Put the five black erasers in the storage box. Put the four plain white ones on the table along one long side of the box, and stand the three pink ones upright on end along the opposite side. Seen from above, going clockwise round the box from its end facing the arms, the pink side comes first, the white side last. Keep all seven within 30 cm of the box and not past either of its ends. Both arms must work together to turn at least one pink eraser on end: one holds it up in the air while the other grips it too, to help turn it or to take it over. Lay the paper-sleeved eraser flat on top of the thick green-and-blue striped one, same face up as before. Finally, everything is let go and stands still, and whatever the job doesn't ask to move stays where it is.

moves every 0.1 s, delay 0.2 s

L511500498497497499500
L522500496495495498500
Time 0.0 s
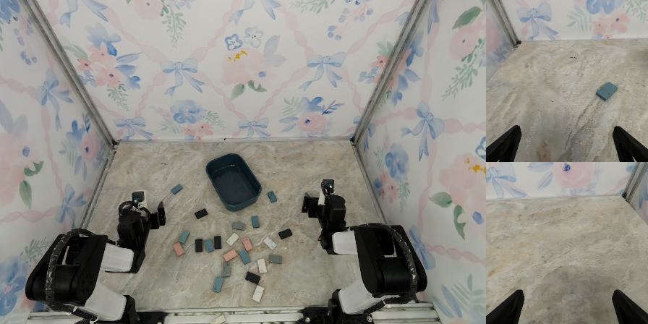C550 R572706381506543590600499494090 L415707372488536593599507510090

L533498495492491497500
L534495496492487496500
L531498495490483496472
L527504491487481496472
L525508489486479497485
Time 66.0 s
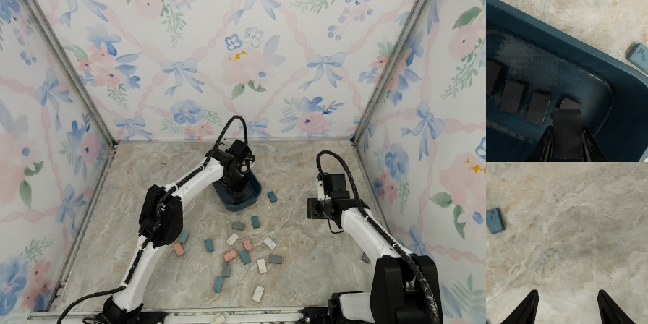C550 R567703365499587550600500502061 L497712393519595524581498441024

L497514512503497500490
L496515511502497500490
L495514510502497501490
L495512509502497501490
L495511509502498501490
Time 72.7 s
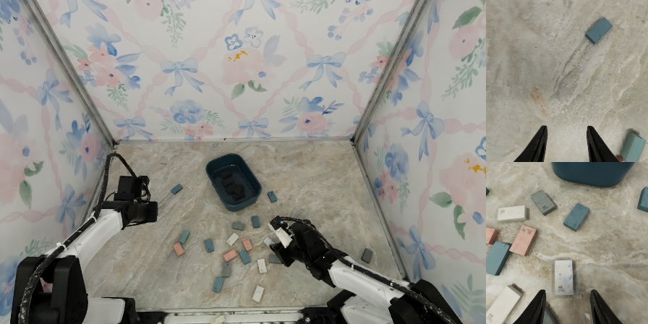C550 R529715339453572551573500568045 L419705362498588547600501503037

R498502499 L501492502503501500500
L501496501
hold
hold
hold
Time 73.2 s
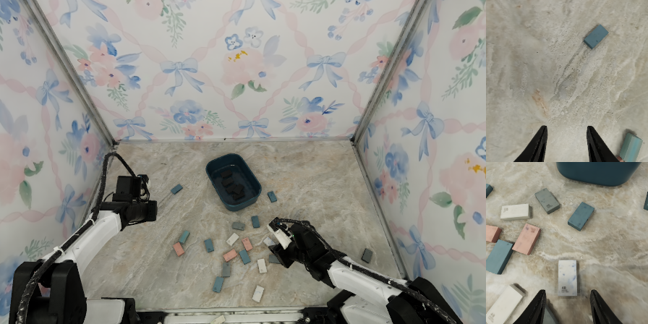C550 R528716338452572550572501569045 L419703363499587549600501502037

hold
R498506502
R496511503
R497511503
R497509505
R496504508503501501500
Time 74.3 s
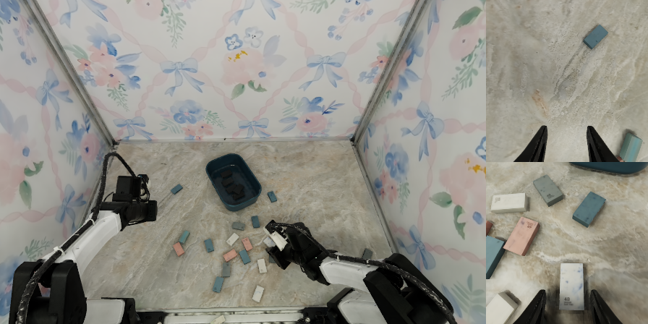C550 R526723339451573547571501571045 L419703363499587549600501502037

R499506506
R500503504
R501501502
R502501501
R502501501
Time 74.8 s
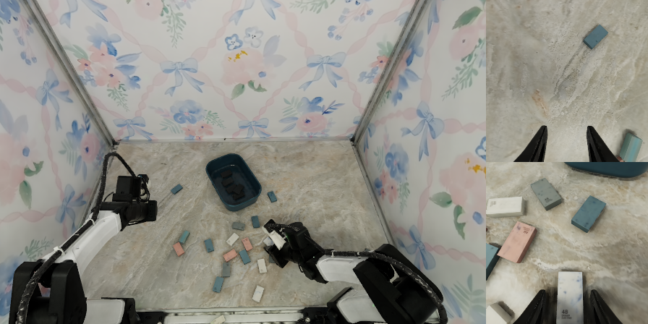C550 R525724341451572549571500571045 L419703363499587549600501502037

R502501501
R502501501
R502501500
hold
hold
hold
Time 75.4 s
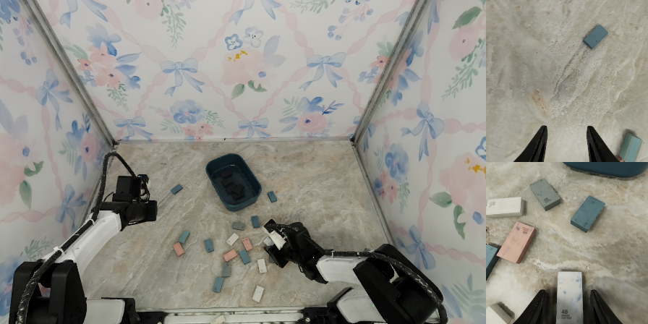C550 R525724341451572549571501570045 L419703363499587549600501502037

hold
hold
R500501499500500500469
R500501499500500500469
R500500500500500500484
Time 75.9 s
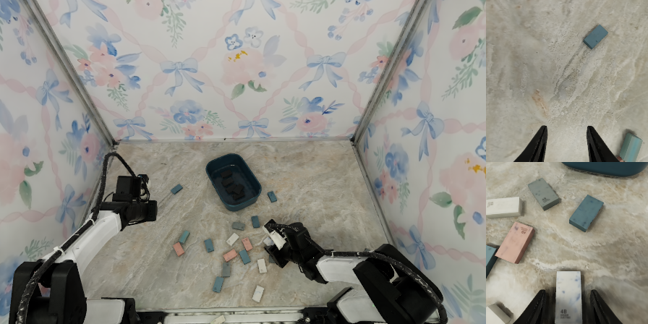C550 R525724341452572550572500570031 L419703363499587549600501502037

R500500500500500500492
R500500500500500500491
R500500500500500500491
R500490500
R500479500
R500466504
R497455511
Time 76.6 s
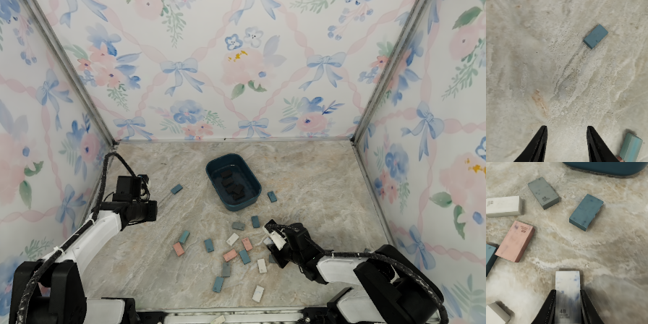C550 R526723340452573549572500570024 L419703363499587549600501502037

R498456520500501500490
R500463522498502498490
R502472526497502498490
R500475529497501498490
R499478534498501499490
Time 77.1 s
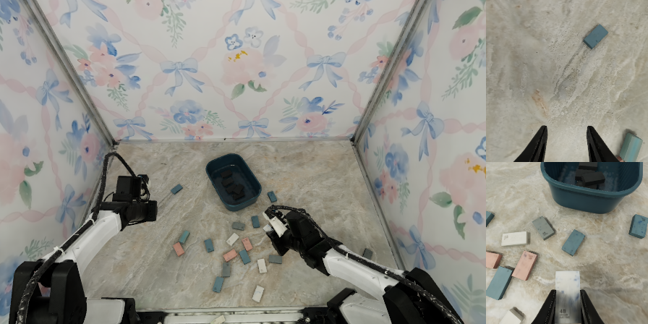C550 R524708347452570553574500568024 L419703363499587549600501502037

R498477537499501499490
R497477539
R496477541501501500490
R496479542
R496481543501501501490
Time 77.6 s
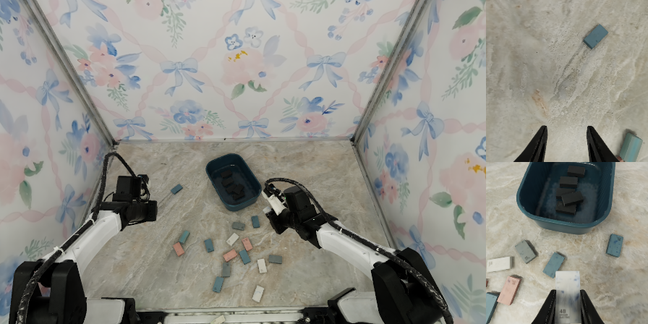C550 R524700363457573553577500563024 L419703363499587549600501502037

R497483544501501501490
R497485545501502501490
R497486545
R497487545502502501490
R498489545
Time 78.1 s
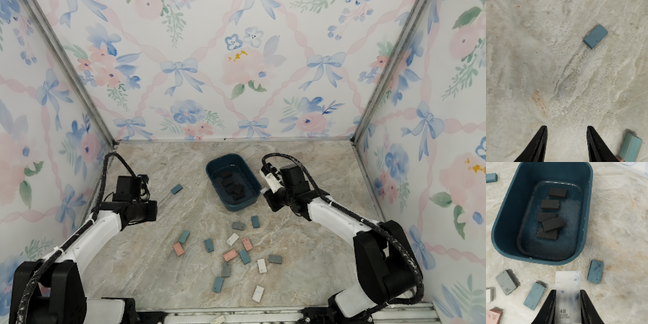C550 R523697378459573554580500560024 L419703363499587549600501502037

R497490545502502501490
R498492547501502501490
R498493547501503501490
R499495547501503501490
R500498546501503500490
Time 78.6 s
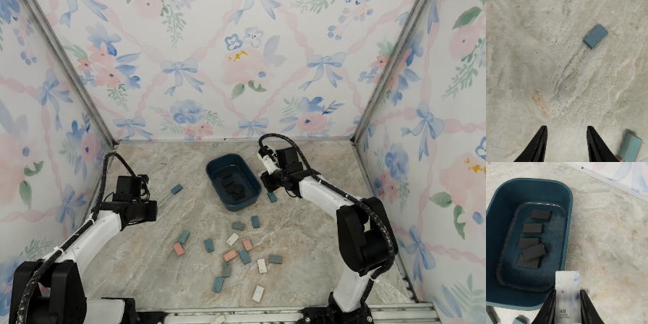C550 R521696398461573556582500557024 L419703363499587549600501502037

R501501545501504500490
R502503545501504500490
R503506545500505500490
R503508545500505500490
R503511544500505501490
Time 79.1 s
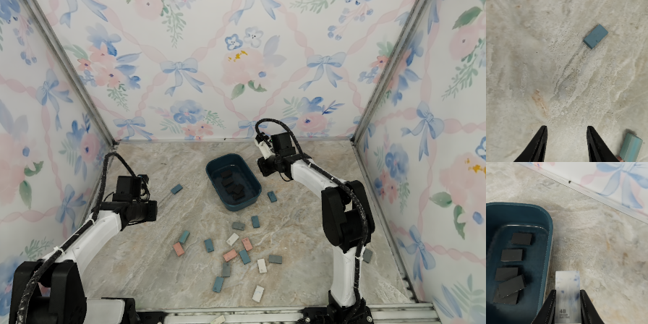C550 R519698415463572558584500554024 L419703363499587549600501502037

R504515542500505500490
R504520539500505500490
R504524537500504500490
R505529531500504500490
R505529526500503500490
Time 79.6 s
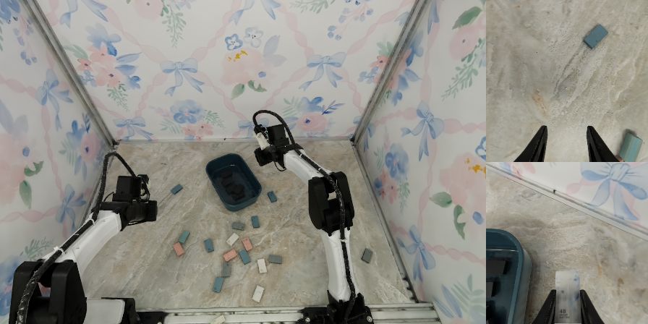C550 R518704429466572560587500550024 L419703363499587549600501502037

R505522520501503500490
R504516516502502501490
R504511514504502501490
R504507515505502502490
R504508514504502501490
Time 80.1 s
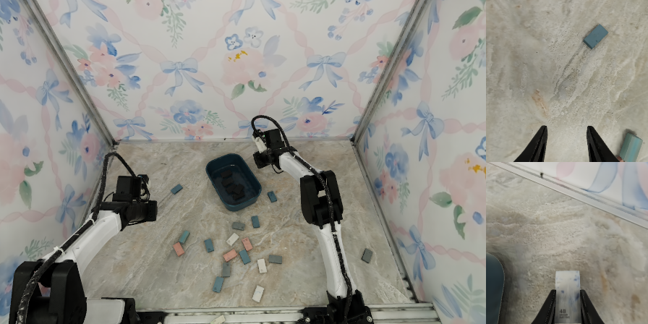C550 R518717435468575558588501548024 L419703363499587549600501502037

R504511511503501501490
R505513509
R505510509
R505510508
R505512507
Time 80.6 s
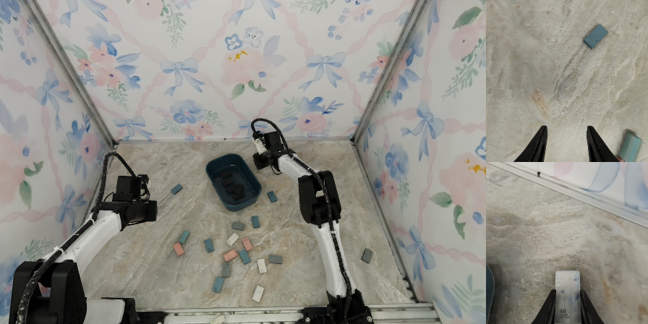C550 R517720436467573560588500548024 L419703363499587549600501502037

R505512505
R505512504
R505510504
R505508505
R505507504
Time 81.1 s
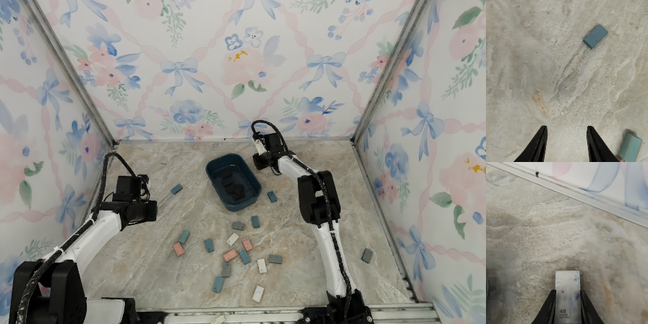C550 R517722437467572561588500548024 L419703363499587549600501502037

R505506504
R505505504
R503504502
hold
R498498501
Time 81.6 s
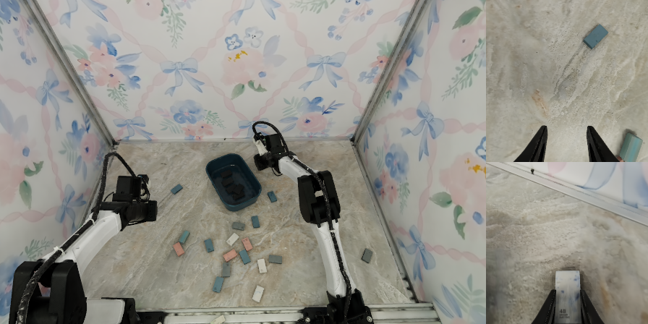C550 R519724438468573561588500547024 L419703363499587549600501502037

R498497500
R498498500
R498498500
R498498500
R498498500
R499498500
R499498500
R499498500
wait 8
R500499500500500500517
R500498500500500500517
R500499500500500500513
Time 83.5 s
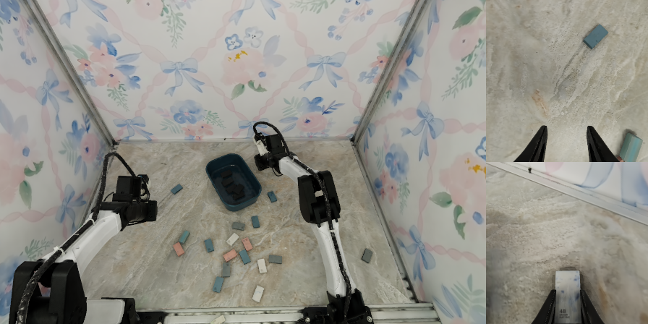C550 R519724438468572561589500546027 L419703363499587549600501502037

hold
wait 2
R500488500
R500477500
R500464499
R499451499
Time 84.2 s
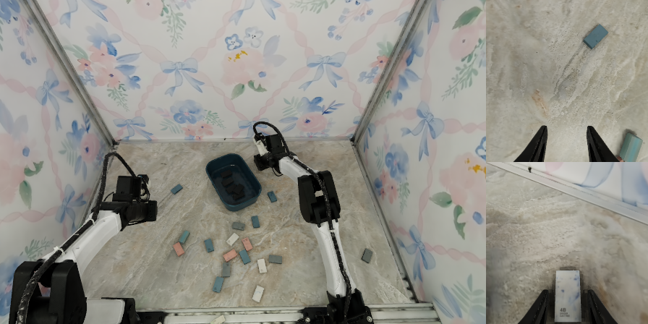C550 R519724438468573560589500546040 L419703363499587549600501502037

R497443492501503500505
R495437486502505500505
R492441477501509500500
R489451470500511500500
R489468462497514499500
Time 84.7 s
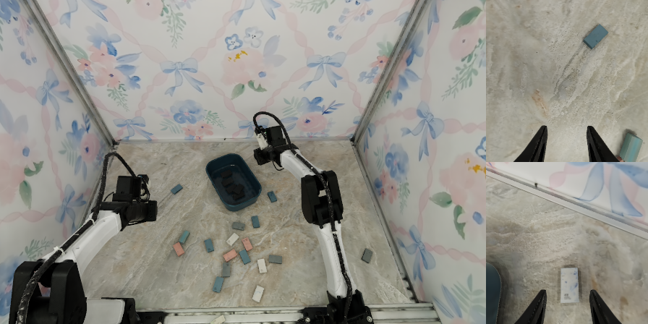C550 R518708436469572562590500544044 L419703363499587549600501502037

R491480459495516498500
R494487458495518498500
R496487458495519498500
R497486458496520498500
R497484459497520499500
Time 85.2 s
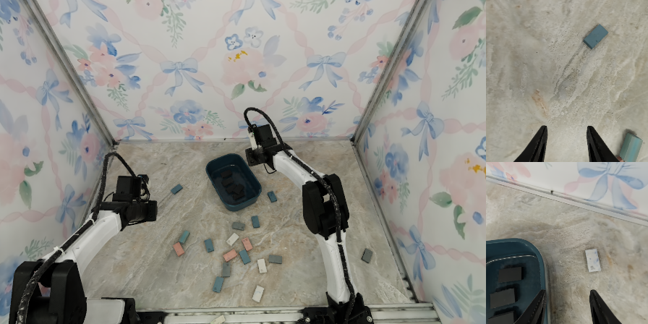C550 R510700420478576561595501532044 L419703363499587549600501502037

R497487458498521499500
R498490457497521498500
R499493457497522498500
R500494456497522498500
R502496455497522498500
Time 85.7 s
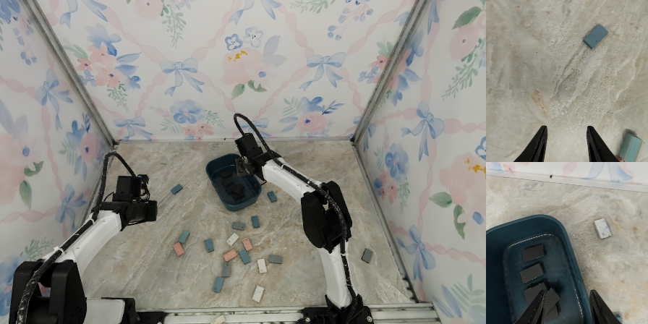C550 R504696405489579561599502515044 L419703363499587549600501502037

R502497455497522498500
R502498455497522498500
R503499455497522498500
R504500454497522497500
R505500454498522497500
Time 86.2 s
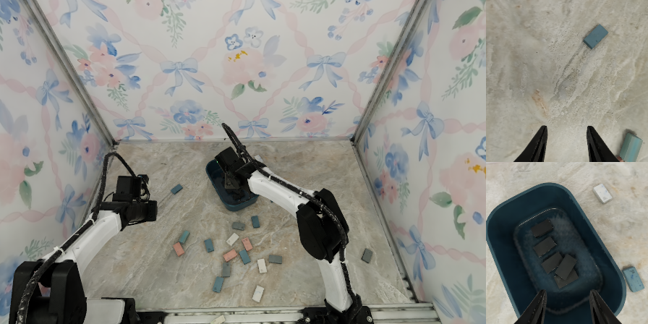C550 R498697390500582557600503497044 L419703363499587549600501502037

R504499455498522497500
R504499457499522498500
R503500458499522498500
R503502459499522497500
R503507459499522497500
